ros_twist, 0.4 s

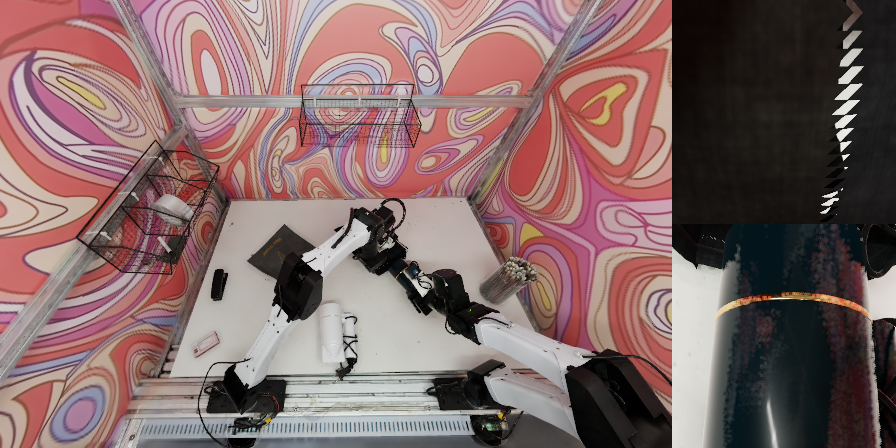R 284 -203 49, 67 21 -71, 55 -78 29, 64. L 360 -49 73, 4 -12 -99, -83 -56 3, 50. Camera -60 62 799, 64 0 -77, -1 -100 -1

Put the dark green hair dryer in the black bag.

right_twist: {linear: {x: -0.002, y: -0.002, z: -0.002}, angular: {x: -0.01, y: 0.01, z: -0.02}}
right_gripper: {position: 0.050}
left_twist: {linear: {x: -0.044, y: -0.050, z: 0.001}, angular: {x: 0.00, y: 0.00, z: 0.00}}
left_gripper: {position: 0.007}
